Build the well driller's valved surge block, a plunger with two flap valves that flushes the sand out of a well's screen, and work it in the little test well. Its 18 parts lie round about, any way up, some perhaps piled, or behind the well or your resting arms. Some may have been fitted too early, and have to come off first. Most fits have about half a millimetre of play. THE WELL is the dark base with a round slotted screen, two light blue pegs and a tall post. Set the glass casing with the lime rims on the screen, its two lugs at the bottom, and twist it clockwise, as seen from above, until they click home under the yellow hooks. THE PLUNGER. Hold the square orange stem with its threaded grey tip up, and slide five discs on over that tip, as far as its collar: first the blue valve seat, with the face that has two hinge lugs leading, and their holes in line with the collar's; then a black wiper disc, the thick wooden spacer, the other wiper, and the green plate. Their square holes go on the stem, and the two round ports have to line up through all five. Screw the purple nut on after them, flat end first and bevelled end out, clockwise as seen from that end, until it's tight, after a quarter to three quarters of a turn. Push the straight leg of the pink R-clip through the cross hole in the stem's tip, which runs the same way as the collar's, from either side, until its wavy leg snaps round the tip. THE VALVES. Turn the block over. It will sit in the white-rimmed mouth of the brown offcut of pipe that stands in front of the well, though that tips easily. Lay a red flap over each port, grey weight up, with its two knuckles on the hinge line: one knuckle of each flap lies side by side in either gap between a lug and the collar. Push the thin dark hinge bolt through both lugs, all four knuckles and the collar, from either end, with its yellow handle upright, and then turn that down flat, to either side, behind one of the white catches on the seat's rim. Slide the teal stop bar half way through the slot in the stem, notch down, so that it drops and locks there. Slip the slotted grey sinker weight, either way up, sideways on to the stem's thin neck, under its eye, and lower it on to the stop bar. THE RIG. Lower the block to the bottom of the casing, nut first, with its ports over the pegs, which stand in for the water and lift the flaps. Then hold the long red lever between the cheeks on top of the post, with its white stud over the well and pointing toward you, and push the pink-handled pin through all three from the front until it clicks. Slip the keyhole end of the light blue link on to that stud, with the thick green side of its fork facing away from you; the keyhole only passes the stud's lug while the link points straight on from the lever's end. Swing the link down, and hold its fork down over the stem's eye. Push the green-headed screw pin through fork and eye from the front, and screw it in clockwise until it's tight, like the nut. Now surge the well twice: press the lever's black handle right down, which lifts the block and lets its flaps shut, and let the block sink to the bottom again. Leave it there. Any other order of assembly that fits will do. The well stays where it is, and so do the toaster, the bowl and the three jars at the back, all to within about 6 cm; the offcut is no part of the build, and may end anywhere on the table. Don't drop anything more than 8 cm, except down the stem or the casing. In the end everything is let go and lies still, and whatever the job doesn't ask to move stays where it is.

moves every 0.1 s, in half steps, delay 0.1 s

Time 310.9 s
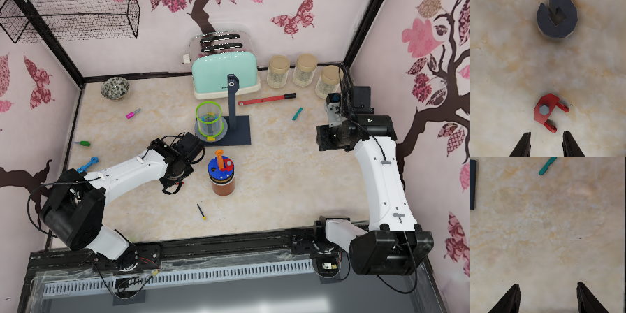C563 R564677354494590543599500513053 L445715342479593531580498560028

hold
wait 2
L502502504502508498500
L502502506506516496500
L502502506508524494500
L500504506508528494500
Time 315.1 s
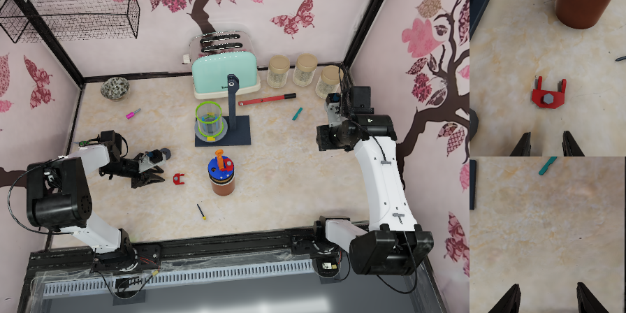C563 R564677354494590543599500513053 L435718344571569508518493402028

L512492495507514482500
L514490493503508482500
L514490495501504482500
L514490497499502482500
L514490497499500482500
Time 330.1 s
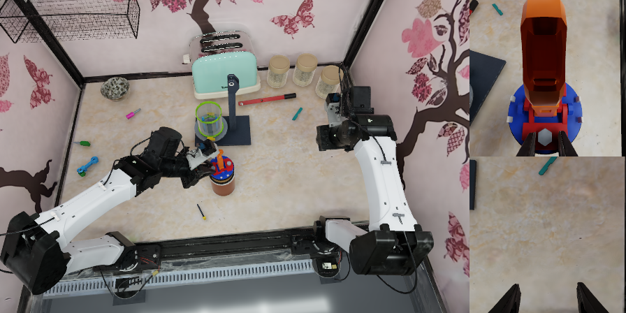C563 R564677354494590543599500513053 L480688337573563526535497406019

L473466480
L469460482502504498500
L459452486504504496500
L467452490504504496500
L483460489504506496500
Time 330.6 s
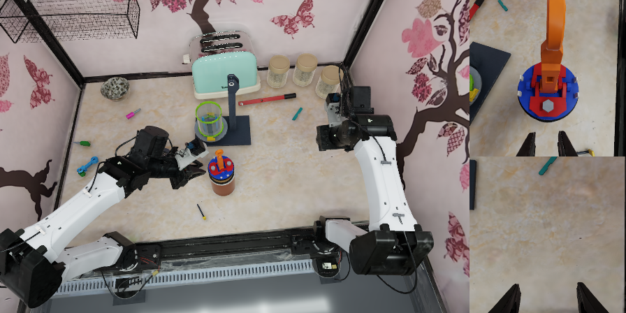C563 R564677354494590543599500513053 L472683336572563527537497407019

L499476486502508496500
L501484488500506498500
L501484490
L498484492
L500482494
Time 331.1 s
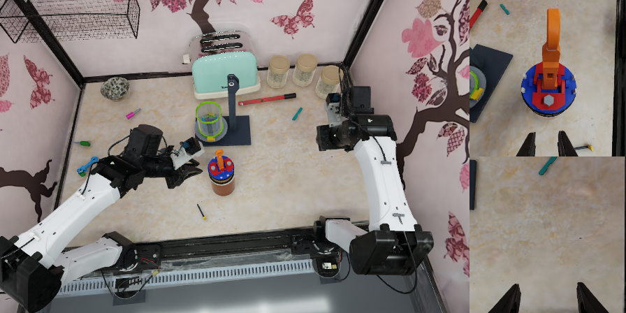C563 R564677354494590543599500513053 L471681335573563527536498407019

L500484496
L500490500
hold
hold
hold
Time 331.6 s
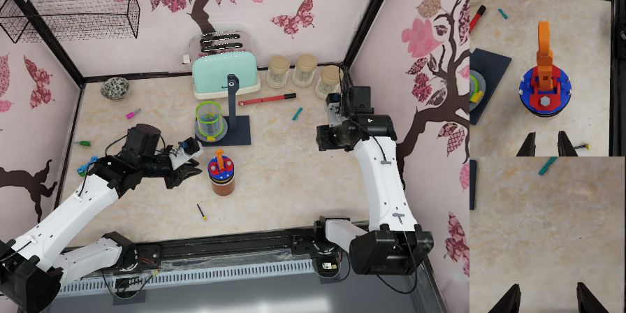C563 R564677354494590543599500513053 L471679334574562526534498406019

hold
R488500499500492502467 L496506498496492502500
R476500499502484506467 L492512494492484504500
R468500496504478508482 L486518491488478505500
R460500496504472508500 L483526489485472509500
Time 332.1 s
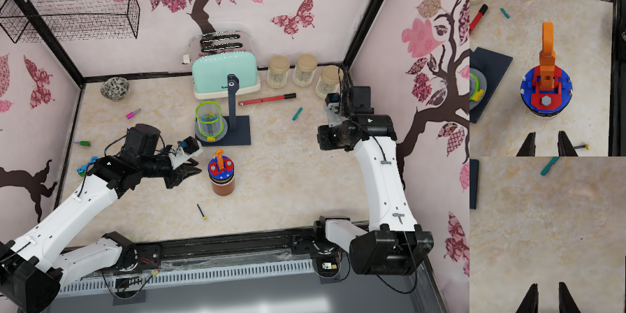C563 R563677353492590543599501515021 L471678334574562527537497407019

R456500493506468508500 L481536485483470511500
R454504493506468508500 L477546485479468513500
R456504493505468510500 L475548485479466513500
R454504495505468510500 L473548486479466513500
R444502495507460510500 L471552480475460513500
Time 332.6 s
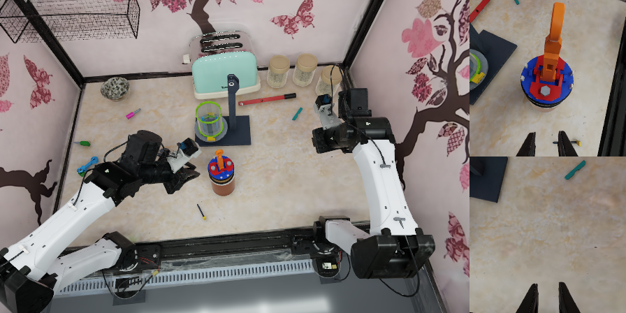C563 R557676352481588543595505531021 L469680331567566533549492413019

R434502492509450513500 L467556474471454512500
R428502490511444513500 L468558470467450512500
R425500488511442515500 L466558468467446514500
R423500488511442515500 L466558470465444514500
R423500488511440515500 L464560472465444514500
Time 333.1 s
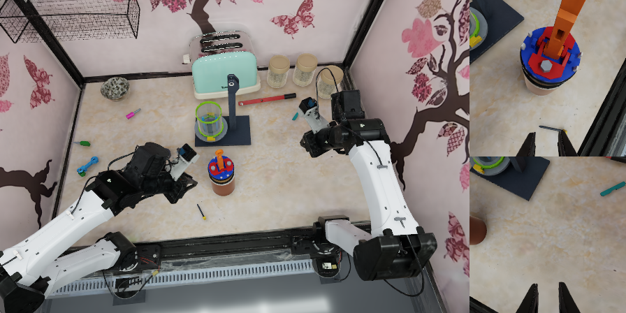C563 R546676350465585539582508556021 L466686325557574535567483428019

R423502488511440515500 L463560476467442514500
R423504488509440517500 L467560476467442514500
R425508486507440516500 L471560476467442516500
R425508486507442516500 L473564480467442516500
R425506484509442517500 L473564482467442518500
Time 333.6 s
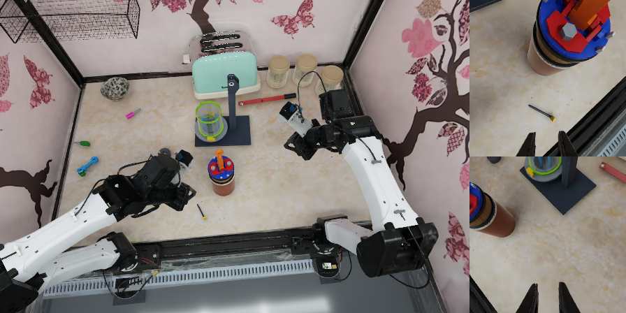C563 R534676348447580529557509581021 L464693319544583533584474453019

R423502484509440517500 L475558487469442518500
R425502484509440517500 L479554487469442518500
R425498484509440517500 L482548491471442518500
R425490486511442519500 L488540493473444516500
R425484486513442521500 L492538496475444517500
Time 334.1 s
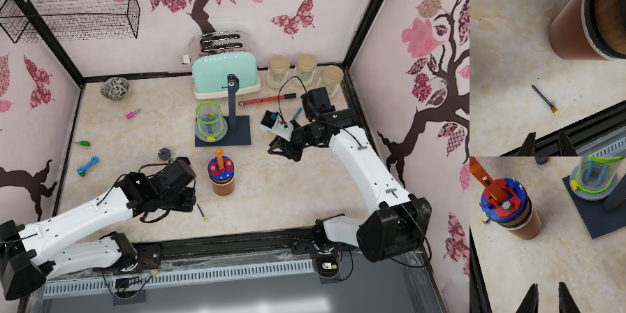C563 R522678346435575510526509596021 L463702315528593525596475486019

R425486484513442521500 L492540494475444517500
R427488482511442521500 L492542492473446518500
R427490484511442521500 L494542492473446518500
R429490484509442521500 L497542490471448518500
R431500480507450516500 L497538488473452516500
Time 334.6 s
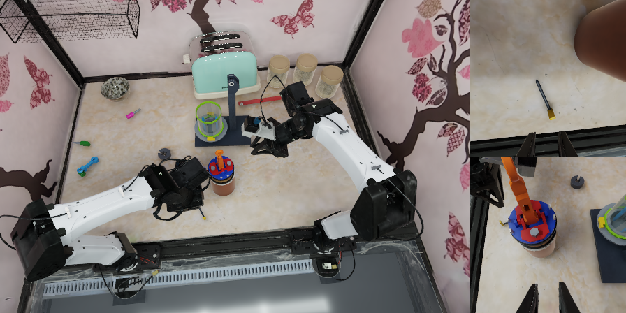C563 R509678345429570492491502600021 L465708315515598515596482519019

R437506476505458514500 L493534486475456515500
R445510477503468512500 L491530483479464515500
R457504486501478512500 L487524485483472513500
R464506492499486510500 L485524487485476515500
R471506490498492508500 L483522489487478515500
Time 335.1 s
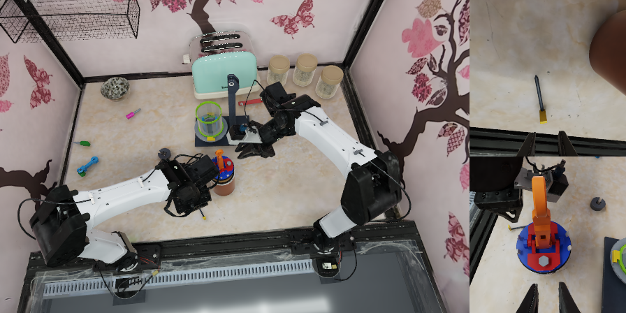C563 R500680342429567479470497595021 L468712314511599505591488540019

R473508488496494506500 L482522491487478515500
R477512487494496506500 L480522493487480515500
R481518485490498503500 L480522493489482515500
R483524485488498501500 L480520493489482515500
R481524483488498501500 L478520491489484517500
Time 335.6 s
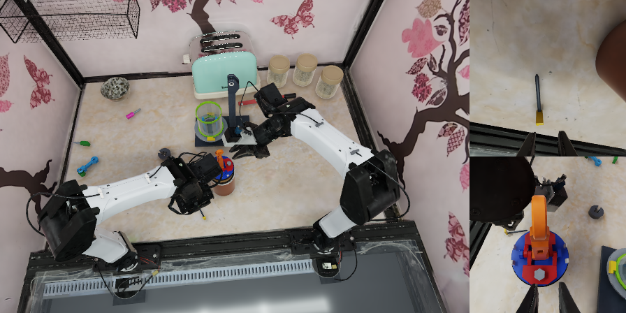C563 R496681342427566479467493594021 L469714314509600501586492550019

R485520485488500499500 L478518491491486516500
R491520485488500499500 L476518491493490516500
R495516490488500499500 L475516489493492516500
R497516490488500499500 L475516491495494516500
R497516488488500499500 L475514491495494516500
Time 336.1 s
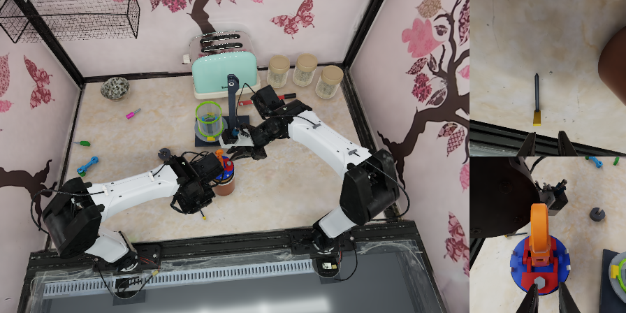C563 R494681341427565479467493594021 L470714314509600499584493553019

R499516488488500499500 L475514491495496514500
R499514488490498499500 L476512493495496514500
R496506492492498500500 L480508495499498510500
R498500494 L484506497500498508500
R498498494 L490504499
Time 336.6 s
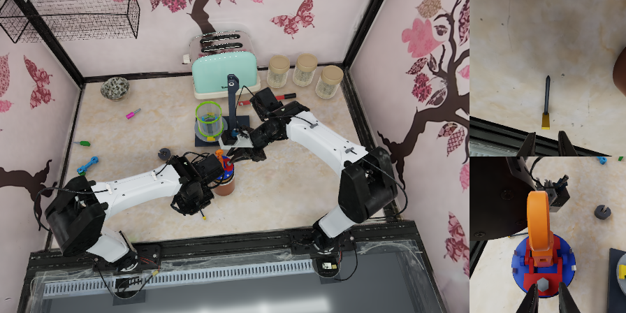C563 R494684340428565476467497594021 L467715313504600497583499555019

R500496496 L494504500
L496502500
L498502498
L498502498
hold
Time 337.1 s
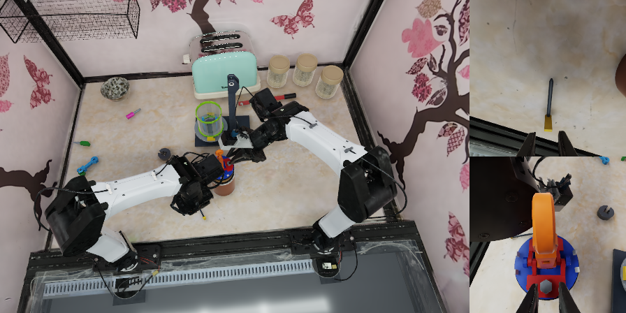C563 R494684340428564475466499594021 L466716313502600497583500555019

R500496502
R500496502
R500496502
R500496504
R500496502
R500496504
R498500502
R498506502
R496510502
R496514500
R494518500
R496524498498500502500
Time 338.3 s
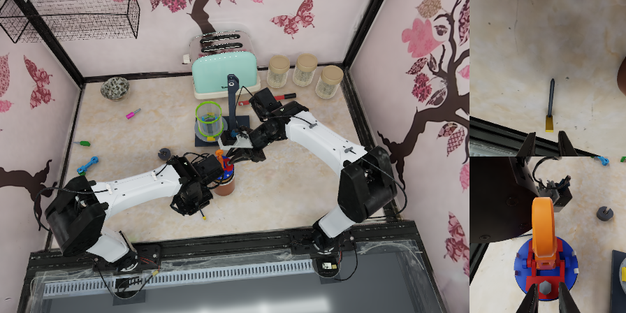C563 R493683340427564475466498594021 L466716313502600497583500555019

R498528496
R498528496
R496526496
R496526496
R498526496
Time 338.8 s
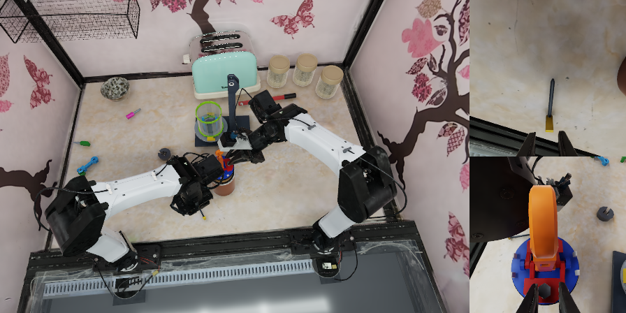C563 R493686340427564476466497594021 L466716313502600497583500555019

R498522496
R498518498
R500518496
R500518496494502498500
R500518494494502498500
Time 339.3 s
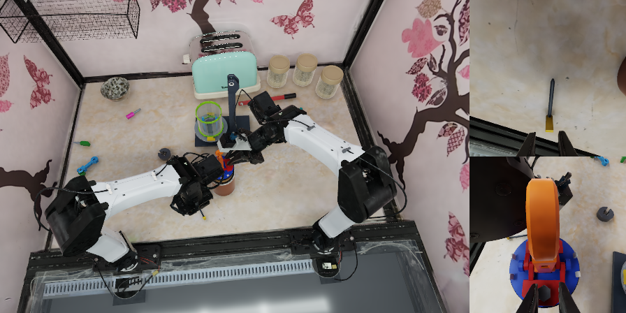C563 R493686340427564476466497594021 L466716313502600497583500555019

R500516496496502498480
R500510498498500500480
R500504500500500500490
R502504500500500498490
R502504500500500498490
